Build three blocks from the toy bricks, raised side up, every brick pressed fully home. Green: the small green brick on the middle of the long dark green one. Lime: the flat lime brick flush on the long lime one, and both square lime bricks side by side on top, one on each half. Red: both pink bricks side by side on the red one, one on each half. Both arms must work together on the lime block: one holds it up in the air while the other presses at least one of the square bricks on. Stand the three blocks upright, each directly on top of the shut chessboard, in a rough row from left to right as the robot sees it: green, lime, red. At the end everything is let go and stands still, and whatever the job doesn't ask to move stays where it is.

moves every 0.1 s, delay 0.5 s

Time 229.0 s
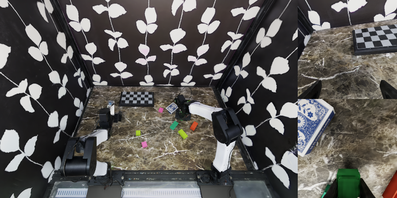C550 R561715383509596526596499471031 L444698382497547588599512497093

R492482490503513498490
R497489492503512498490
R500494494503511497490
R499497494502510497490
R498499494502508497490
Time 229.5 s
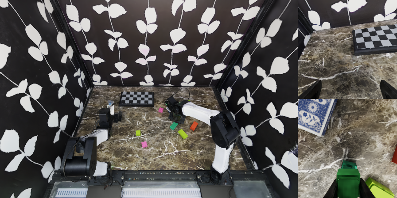C550 R553710375514596524588499453031 L444698382497547588599512497093

R498501495501507497490
R499501495502507497490
R499501495502507496490
R500499496502505496490
R502498497501504496490
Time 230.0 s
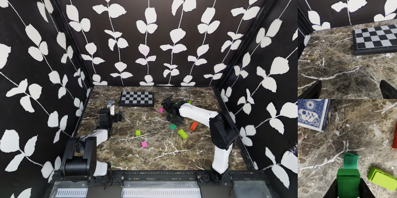C550 R551710372516596523582500443031 L444698382497547588599512497093

R504496499501503496490
R504495499501502496490
R504495500501501496490
R504495500501501496490
R502495500502501497490
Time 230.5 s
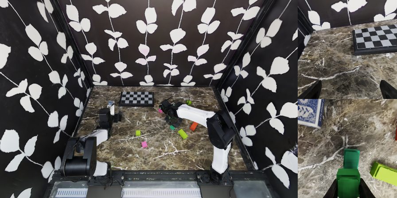C550 R549712370517596523579500439031 L444698382497547588599512497093

R501496500
R500497500
R500498501
R500498501
R499498501
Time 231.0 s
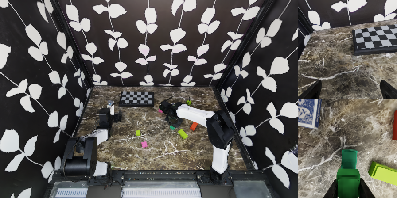C550 R550711370520595523578499437031 L444698382497547588599512497093

hold
hold
R503503498499501500490
R506506496498503500490
R508510496497503499490
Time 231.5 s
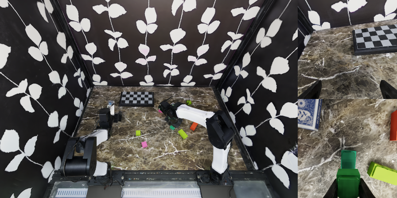C550 R551711370521595523578498437031 L444698382497547588599512497093

R510513496497502499490
R510515495496501498490
R509518496497501499490
R506518499
R505516499
R502513502500500501490
R501510503501500502490
R501510502
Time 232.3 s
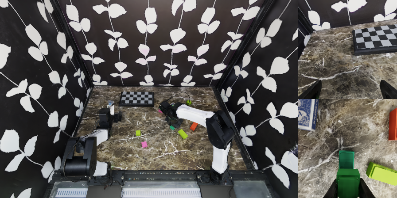C550 R552712370522595522577497436031 L444698382497547588599512497093

R502508500
R503508499
R504508498
R504508498
R505508498
